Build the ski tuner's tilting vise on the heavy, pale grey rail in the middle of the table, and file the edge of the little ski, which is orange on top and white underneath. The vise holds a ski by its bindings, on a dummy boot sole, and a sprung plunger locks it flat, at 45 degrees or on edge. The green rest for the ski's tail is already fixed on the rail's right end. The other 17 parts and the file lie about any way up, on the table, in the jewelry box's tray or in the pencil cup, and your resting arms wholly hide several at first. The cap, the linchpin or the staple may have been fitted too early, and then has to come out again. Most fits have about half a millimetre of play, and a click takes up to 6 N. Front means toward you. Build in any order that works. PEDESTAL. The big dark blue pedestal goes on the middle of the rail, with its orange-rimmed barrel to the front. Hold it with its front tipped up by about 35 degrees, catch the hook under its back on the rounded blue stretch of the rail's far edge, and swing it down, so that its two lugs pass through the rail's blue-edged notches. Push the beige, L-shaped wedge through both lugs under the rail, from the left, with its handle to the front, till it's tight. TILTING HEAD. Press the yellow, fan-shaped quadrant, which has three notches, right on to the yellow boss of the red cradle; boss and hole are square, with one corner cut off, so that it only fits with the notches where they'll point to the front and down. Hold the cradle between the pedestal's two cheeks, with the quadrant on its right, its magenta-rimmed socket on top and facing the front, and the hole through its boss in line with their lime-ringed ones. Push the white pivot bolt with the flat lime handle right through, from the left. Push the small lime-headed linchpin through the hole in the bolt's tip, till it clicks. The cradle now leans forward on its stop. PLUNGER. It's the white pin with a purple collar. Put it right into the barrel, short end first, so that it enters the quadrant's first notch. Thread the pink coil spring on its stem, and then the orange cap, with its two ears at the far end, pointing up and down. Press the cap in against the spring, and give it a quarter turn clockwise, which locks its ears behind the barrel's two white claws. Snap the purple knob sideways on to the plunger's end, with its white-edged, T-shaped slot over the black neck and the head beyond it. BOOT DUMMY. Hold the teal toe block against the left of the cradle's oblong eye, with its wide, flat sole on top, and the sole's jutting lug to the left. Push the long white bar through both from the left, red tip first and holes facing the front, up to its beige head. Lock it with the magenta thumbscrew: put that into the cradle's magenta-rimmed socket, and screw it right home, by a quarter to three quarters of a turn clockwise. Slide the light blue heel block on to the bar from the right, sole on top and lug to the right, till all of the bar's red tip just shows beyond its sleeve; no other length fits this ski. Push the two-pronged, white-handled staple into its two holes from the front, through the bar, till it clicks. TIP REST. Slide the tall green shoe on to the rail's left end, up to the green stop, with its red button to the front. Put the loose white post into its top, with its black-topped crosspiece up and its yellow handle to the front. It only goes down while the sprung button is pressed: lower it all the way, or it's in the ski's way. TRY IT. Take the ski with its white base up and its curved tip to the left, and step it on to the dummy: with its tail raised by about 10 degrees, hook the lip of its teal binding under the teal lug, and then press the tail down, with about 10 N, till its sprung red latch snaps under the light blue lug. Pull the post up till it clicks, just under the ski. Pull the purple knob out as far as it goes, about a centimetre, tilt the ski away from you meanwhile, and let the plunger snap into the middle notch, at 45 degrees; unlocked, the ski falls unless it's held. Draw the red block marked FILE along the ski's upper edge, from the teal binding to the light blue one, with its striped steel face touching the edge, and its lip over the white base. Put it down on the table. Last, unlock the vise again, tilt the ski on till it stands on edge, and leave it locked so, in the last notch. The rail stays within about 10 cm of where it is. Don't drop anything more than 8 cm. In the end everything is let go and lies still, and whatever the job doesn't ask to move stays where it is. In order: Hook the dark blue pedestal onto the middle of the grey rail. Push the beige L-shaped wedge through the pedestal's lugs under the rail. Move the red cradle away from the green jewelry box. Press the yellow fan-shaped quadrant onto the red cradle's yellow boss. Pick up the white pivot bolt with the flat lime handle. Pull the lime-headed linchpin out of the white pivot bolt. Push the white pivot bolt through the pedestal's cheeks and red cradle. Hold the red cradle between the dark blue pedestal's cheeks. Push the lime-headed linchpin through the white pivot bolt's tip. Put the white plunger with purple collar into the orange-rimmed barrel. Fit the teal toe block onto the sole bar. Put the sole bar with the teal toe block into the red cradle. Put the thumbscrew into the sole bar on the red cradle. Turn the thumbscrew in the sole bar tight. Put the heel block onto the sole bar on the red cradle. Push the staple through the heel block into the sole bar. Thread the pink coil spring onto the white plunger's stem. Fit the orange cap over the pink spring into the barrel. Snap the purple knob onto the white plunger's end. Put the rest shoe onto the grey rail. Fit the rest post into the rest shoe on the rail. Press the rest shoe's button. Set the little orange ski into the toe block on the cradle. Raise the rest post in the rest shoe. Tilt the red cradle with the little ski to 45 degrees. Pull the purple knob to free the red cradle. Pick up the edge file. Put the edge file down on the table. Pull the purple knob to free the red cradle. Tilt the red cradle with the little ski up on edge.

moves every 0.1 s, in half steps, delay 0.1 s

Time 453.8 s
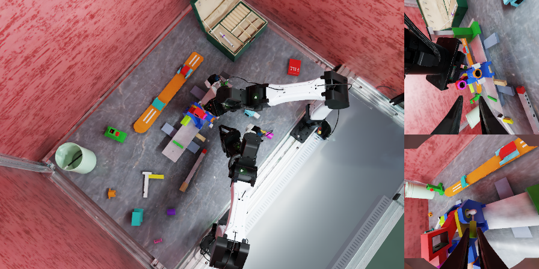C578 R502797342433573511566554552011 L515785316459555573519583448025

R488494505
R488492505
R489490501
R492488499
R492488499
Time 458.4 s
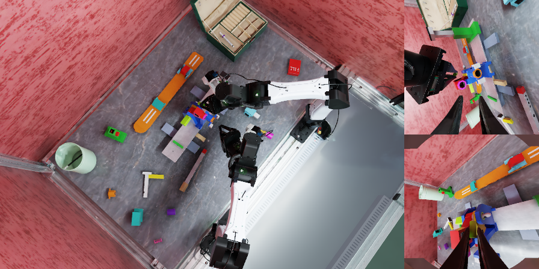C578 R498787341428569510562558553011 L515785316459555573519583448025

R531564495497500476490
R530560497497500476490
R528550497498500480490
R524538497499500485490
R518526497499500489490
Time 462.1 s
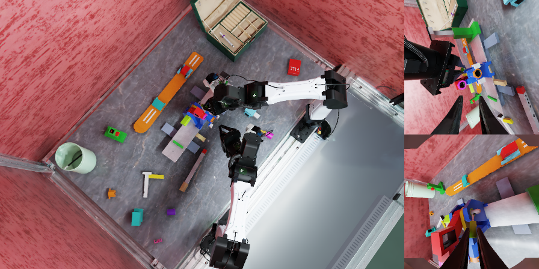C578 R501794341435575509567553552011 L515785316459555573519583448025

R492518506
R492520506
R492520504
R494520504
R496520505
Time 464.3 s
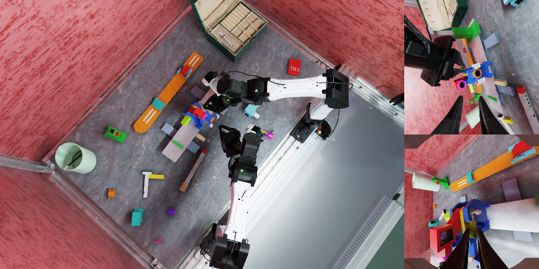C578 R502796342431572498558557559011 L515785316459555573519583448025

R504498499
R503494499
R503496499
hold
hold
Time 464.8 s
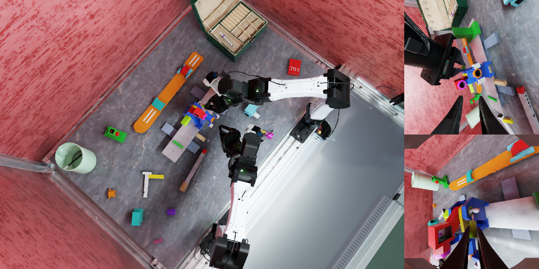C578 R503795342431572498558557559011 L515785316459555573519583448025

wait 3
R497502501
R497502503
R495502503
R492504504
R492504506
R490504505
R489506507
R487506506
R486506504
R483508501501502498490
R483508501
R480508502503504499490
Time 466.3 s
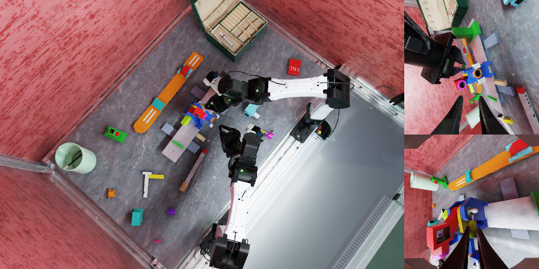C578 R502796342432573498558556558011 L515785316459555573519583448025

R484504505503506499490
R484502505503506499490
R484500503
R484500503
R484502503
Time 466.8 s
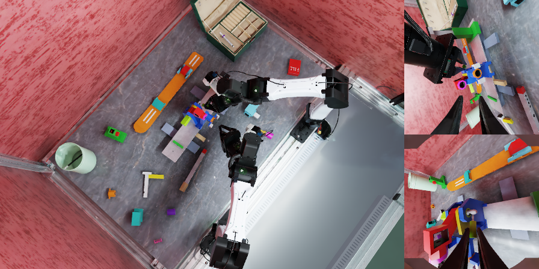C578 R502796343432574499560556558011 L515785316459555573519583448025

R484500503
R486498504
R491494503
R493494502
R493492502
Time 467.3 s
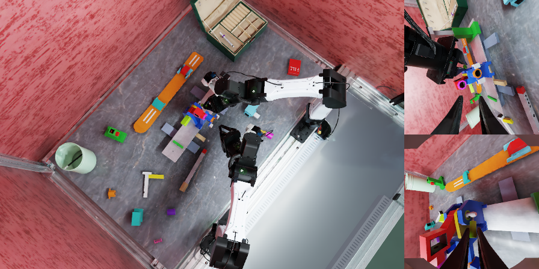C578 R501798343433575500561554557011 L515785316459555573519583448025

R493492502
R495492503
R496492501
R496492501
R496492501
R496492501
R496492501
R496494501
R496492501
R496494501
R496494501
R496494501
R496494501
R496494501
R496494501
R501496498
R504498495
R508496496499498504490
R511494497
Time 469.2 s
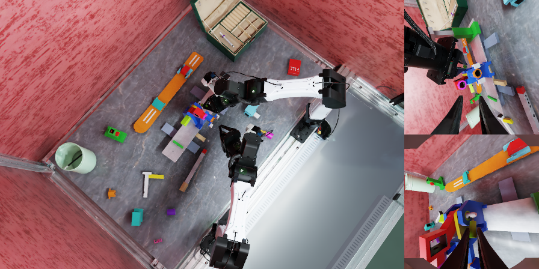C578 R501798343434575501562554557011 L515785316459555573519583448025

R513490494499496504490
R514488488497496503490
R513486492
R512486495
R512488495
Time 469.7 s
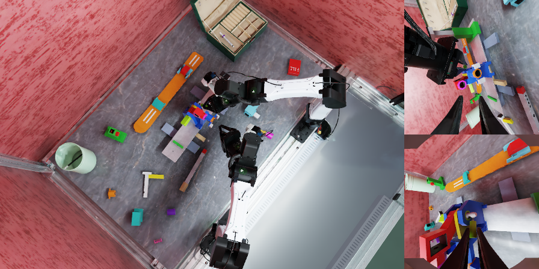C578 R501798343433575501561554557011 L515785316459555573519583448025

R509488497
R510488495
R511486493
R509488490
R509488492
R511488493
R509488492
R508490494
R504496499
R511522499501500492490
R515546499499500483490
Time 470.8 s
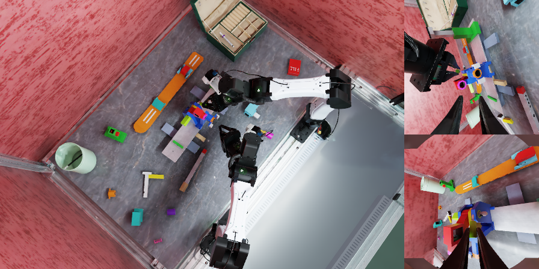C578 R500789342426567499554560559011 L515785316459555573519583448025

R517548499497502482490
R517548499497502482490
R515542500499502485490
R513530500499502489490
R506514500500500494490
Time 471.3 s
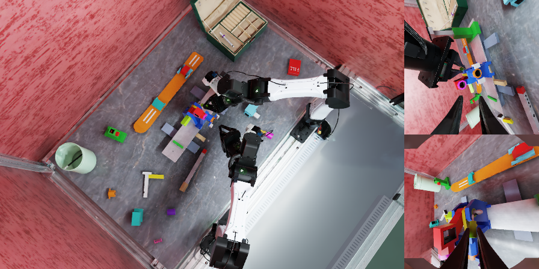C578 R502795342431572499558557558011 L515785316459555573519583448025

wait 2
R497496501
R496496501
R496496501
R496496501
R496494501
R496494501
R496494501
R496494501
R496492501
R495490503501502504490
R493488502
R492488504
R493488502
R493490502
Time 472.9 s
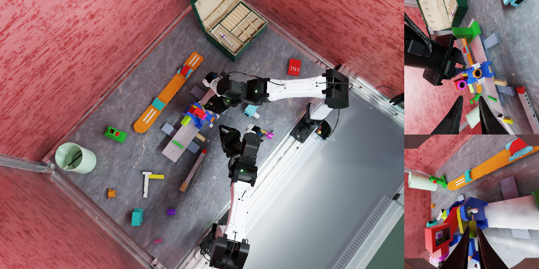C578 R502796342432573499559556558011 L515785316459555573519583448025

R495492503
R495494503
R495494503
R495494503
R497494501
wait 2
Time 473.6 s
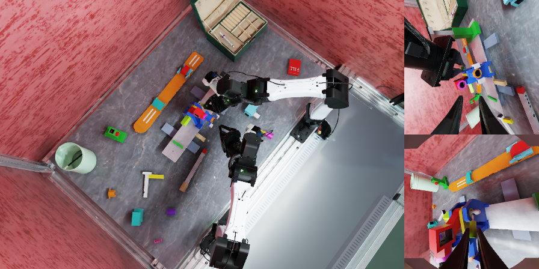C578 R501795342431573499559556558011 L515785316459555573519583448025

hold
R500502500
R498502499
R497504501
R497508501
R499508502
R500508500
R500508500
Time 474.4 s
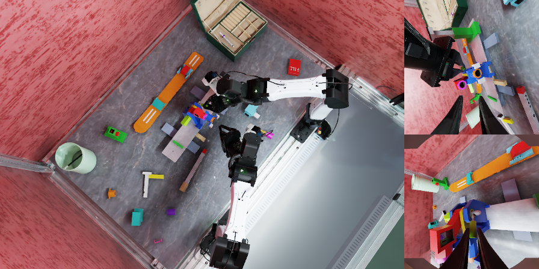C578 R501795342431572500559557558011 L515785316459555573519583448025

R500508500
R500508500
R500508500
R500508500
R500508500
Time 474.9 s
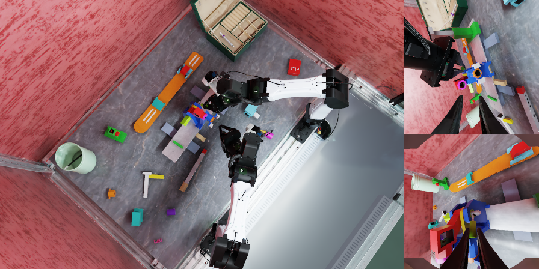C578 R501795342431572500559557558011 L515785316459555573519583448025

R502508501
R503508499
R503508499
R502508501
R503508499
R503508499
R504500499 L477490486504506489507
R509494499500500500490 L455480471508514475507
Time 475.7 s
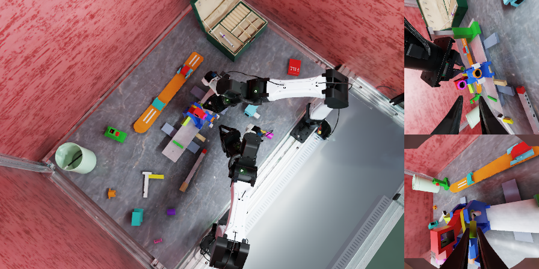C578 R501795342430572500558557558011 L515785316460556573519583447028

R509494499 L455478469509514478500
R507492498489504490490 L464474467513522473500
R506488500478506482490 L478484472512532468500
R506486500469510473490 L467496471514536463500
R507482498462510469490 L469492473517540461500
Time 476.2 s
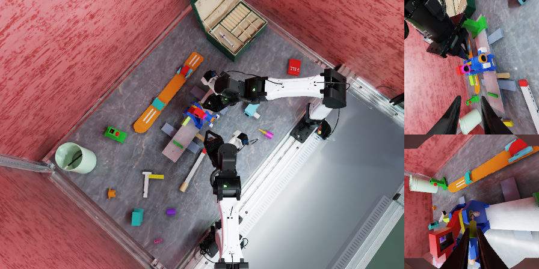C578 R500795343436576496564556552011 L500780308473555579533582454031

R509480497460512468490 L481496488519546460500
R512480495458512468490 L487500500522548459500
R513478494458514468490 L492512512524550459500
R514478494456514467490 L493522523524550457500
R515480492468510477490 L490532532526550458500
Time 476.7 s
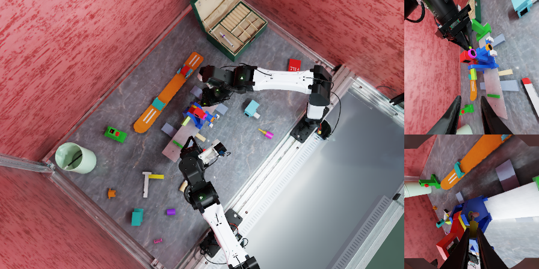C578 R499794344452586482579552533011 L488782306499550587547577457031

R518482491480506485490 L485530539530548459500
R518482489490502493490 L486532544531546462500
R518482491493502496490 L488526542530540466500
R517484493493500496490 L492514537528534471500
R517484493493500496490 L492502531526528477500
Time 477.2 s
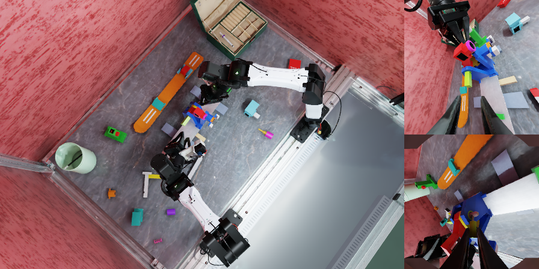C578 R499793344455586478582550528011 L481794313527537589559567455031

R515486492495500496490 L491492527525524483500
R513488494 L491490522521520488500
R508490496 L494494517516516488500
R501488498 L496496513512514489500
R496486499 L494500511510512489500
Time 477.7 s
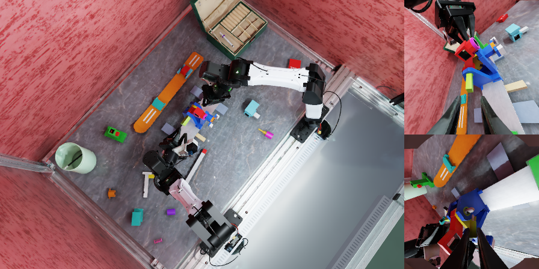C578 R502793343459588475584547526011 L479796317537526589560566456031

R496486501502500507490 L493502508507510490500
R496486501502500507490 L493504508507510490500
R496488501 L493506508506510489500
R496492501 L494502504505508491500
L497500501504508493500
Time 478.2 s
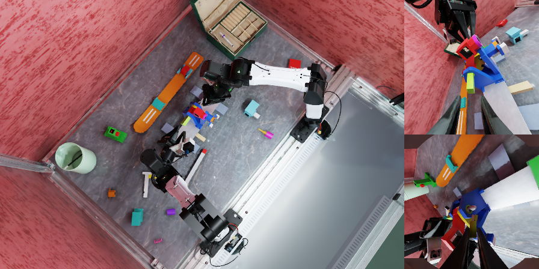C578 R501791343456586476583550527011 L477798319541522589562565456031

R498506499 L501496498504506495500
R500506500 L501498498503506497500
R502508501 L499500497501504496500
R502508501 L499502497501504496500
R503508499
